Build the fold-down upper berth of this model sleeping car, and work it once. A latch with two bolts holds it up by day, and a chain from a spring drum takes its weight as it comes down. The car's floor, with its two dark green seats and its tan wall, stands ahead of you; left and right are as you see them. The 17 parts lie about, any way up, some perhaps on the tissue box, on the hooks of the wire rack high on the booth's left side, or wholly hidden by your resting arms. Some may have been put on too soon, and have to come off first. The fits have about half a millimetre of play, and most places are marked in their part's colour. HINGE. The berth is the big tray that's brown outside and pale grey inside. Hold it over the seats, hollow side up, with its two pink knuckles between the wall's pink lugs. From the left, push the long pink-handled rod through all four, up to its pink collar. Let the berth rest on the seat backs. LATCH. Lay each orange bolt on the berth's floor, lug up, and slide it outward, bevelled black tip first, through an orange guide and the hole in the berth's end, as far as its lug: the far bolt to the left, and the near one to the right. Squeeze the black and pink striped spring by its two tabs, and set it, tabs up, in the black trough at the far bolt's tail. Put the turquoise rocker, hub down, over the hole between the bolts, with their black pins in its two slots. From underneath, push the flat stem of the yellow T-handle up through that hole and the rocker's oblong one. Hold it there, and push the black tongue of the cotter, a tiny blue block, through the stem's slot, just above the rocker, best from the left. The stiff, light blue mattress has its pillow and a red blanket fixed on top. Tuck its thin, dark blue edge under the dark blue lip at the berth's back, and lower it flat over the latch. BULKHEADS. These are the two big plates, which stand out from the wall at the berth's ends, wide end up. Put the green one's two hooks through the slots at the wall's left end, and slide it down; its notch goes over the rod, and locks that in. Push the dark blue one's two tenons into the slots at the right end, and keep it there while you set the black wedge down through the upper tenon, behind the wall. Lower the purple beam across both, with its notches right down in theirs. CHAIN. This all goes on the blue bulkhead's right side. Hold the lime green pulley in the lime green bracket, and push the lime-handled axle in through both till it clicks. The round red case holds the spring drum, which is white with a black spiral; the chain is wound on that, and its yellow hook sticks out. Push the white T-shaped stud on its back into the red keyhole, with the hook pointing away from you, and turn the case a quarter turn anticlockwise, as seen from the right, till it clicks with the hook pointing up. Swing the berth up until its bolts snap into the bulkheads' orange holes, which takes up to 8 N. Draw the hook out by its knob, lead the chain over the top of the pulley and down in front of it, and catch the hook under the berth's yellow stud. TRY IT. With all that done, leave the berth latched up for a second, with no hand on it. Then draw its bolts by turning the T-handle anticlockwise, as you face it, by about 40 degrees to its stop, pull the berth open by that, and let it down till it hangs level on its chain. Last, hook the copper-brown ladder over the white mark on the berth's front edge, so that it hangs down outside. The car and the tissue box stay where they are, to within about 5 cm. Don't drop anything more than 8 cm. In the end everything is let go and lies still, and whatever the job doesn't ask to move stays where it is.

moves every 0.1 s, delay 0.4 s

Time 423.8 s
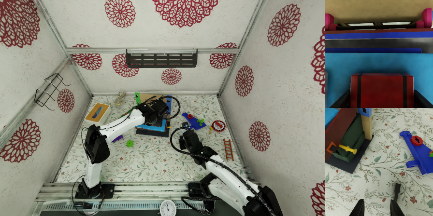C550 R532688357484563576597494524030 L485681378498588547599508488070

L503496501
L503497500
L502498500
L502498500
hold
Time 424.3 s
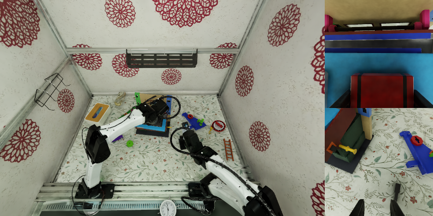C550 R532688357484563576597494524030 L485680379499588547599508488070

hold
hold
L501500500
L501501500500500498490
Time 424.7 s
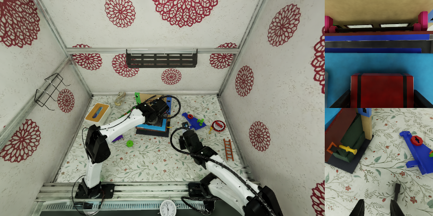C550 R532688357484563576597494524030 L486680379499588547599507488070

hold
L500501500500500497490
L500501500500500497490
L500501500500501497490
L500499500500501497490
L500497499500501497490
L500497499
L500497499501501497490
L500497499
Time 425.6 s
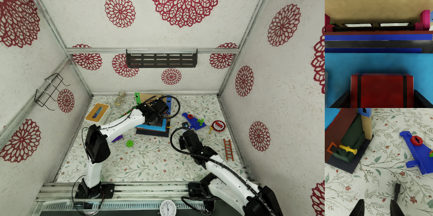C550 R532688357484563576597494524030 L486681379500589546599506489070

L500497499500501497490
L500496499
L500496499
L500496499
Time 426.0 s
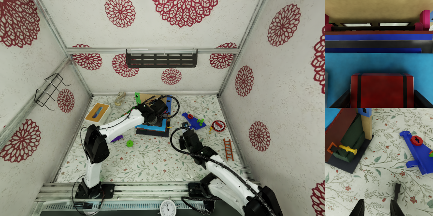C550 R532688357484563576597494524030 L485682379502589546599504489070

L500496499
L500496500
L500497500
hold
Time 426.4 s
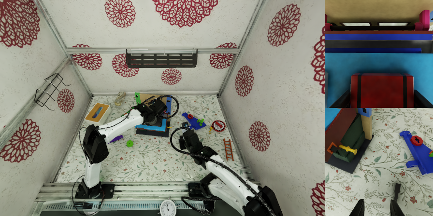C550 R532688357484563576597494524030 L485682379504589546599502488070

hold
hold
L500499501
L500499502501500499490
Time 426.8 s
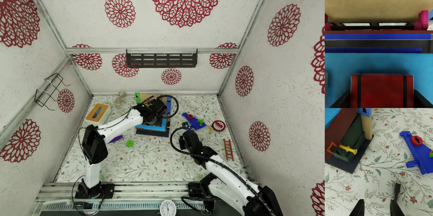C550 R532688357484563576597494524030 L485681379504589546599501488070

L500499503
L500499503502500499490
L500500504
L500500505502499498490
L500500505502499498490
L500500506503499498490
L501500506503499499490
L501499506
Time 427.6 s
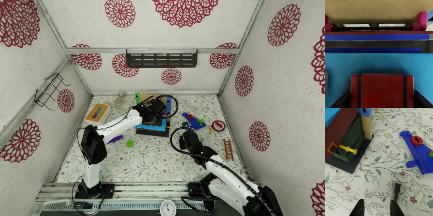C550 R532688357484563576597494524030 L485681379505588546599501487070

L500499506
L500499506
L500499506
L501499505
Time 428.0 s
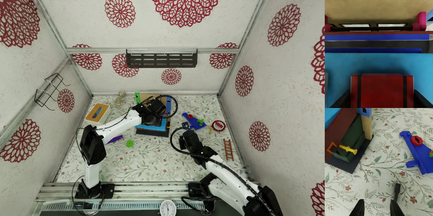C550 R532688357484563576597494524030 L485681379506588547599500487070

L501500504
L500501502
hold
hold
hold
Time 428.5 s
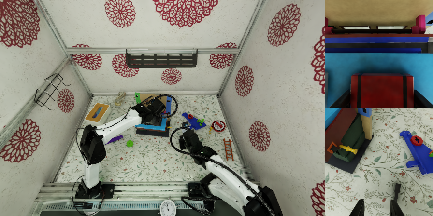C550 R532688357484563576597494524030 L485681380507588548599499487070

hold
hold
L500501501
hold
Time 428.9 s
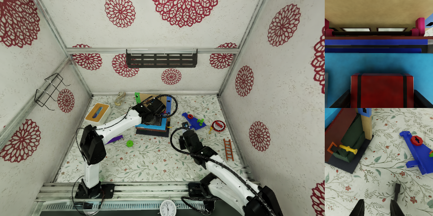C550 R532688357484563576597494524030 L485680380507587549599499488070

L500500502
L500500504
L501500505
L501500505
L502499505
L503500506
L503500506
L502503506
L500505506
L499506506
L499506506
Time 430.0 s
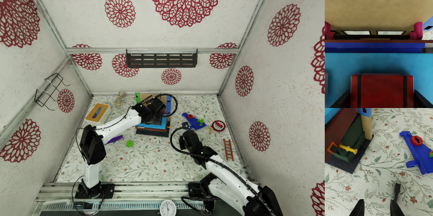C550 R532688357484563576597494524030 L486679381508586550599498488070

L498506506
L498506506
L498505506
L498504505
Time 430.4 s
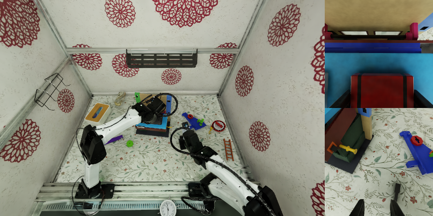C550 R532688357484563576597494524030 L487679381509587549599497487070

L498504505
L498504505
L498504505
L497502502500500503490
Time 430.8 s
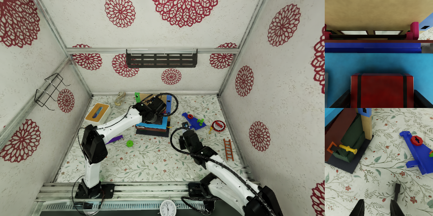C550 R532688357484563576597494524030 L487679381509587548599497487070

L497499498500500504490
L497497495500500504490
L497495492500500505490
L496493489499500506490
L494492487499499507490
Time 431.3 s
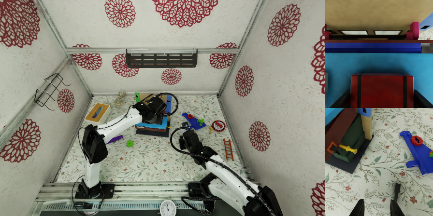C550 R532688357484563576597494524030 L487679381508588547599498487070

L491492487500499508490
L488495487499499508490
L484500486497499509490
L482501486497499509490
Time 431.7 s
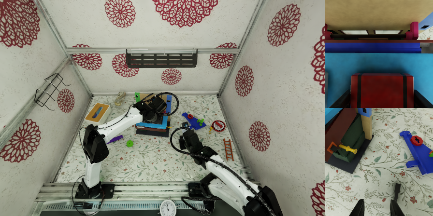C550 R532688357484563576597494524030 L487678381507588547599499487070

L485500487497499508490
L486500487497499506490
L488500487497499506490
L489500487497499505490
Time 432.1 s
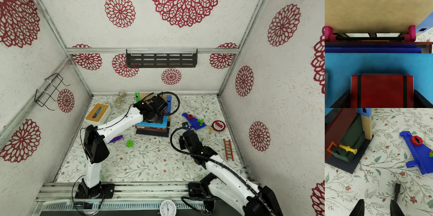C550 R532688357484563576597494524030 L487676381505587549599501488070

L489500487497499505490
L489500488497499505490
L490500488497499505490
L492499490498500503490
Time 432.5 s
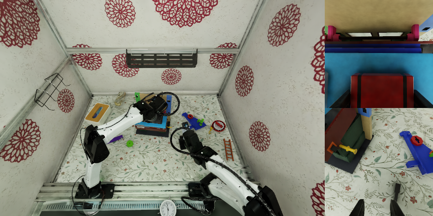C550 R532688357484563576597494524030 L486676381504587549599503488070

L495498493
L497496496
L498497498
L499499499
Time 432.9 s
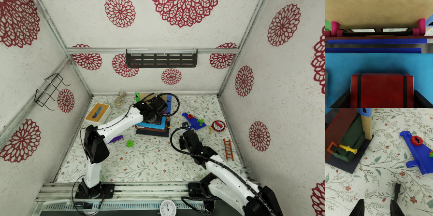C550 R532688357484563576597494524030 L484676379500588547599507488070

hold
hold
hold
hold
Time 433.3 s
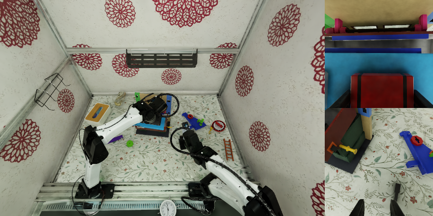C550 R532688357484563576597494524030 L483675378499588547599507488070

hold
hold
hold
hold
hold
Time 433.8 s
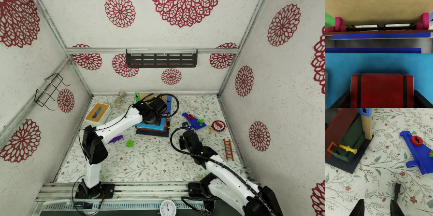C550 R532688357484563576597494524030 L483676378499588547599508488070

hold
hold
hold
hold
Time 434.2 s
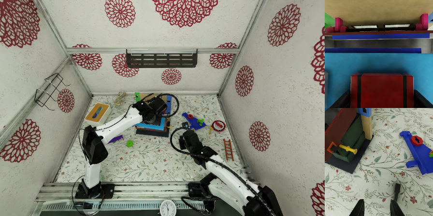C550 R532688357484563576597494524030 L483676378499588547599507488070

hold
hold
hold
hold
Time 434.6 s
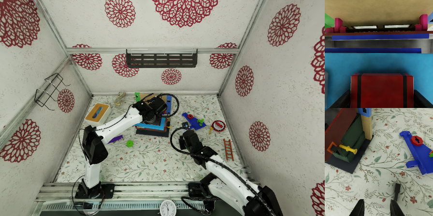C550 R532688357484563576597494524030 L483676378500588547599507488070

hold
hold
hold
hold
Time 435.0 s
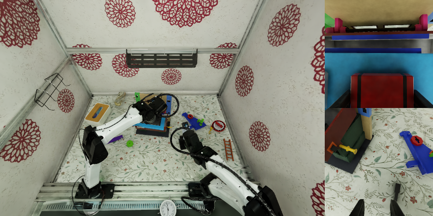C550 R532688357484563576597494524030 L483676378500588547599507488070

hold
hold
hold
hold
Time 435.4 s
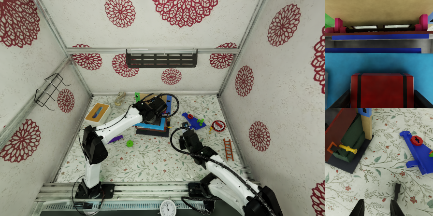C550 R532688357484563576597494524030 L483676378500588547599507488070

hold
hold
hold
hold
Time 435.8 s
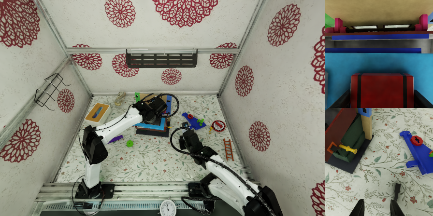C550 R532688357484563576597494524030 L483676378499588547599507488070

hold
L500502500
L501504501
L501506501
L502507502
L502508502
L503507503
L504505503
L504504503
L505504503
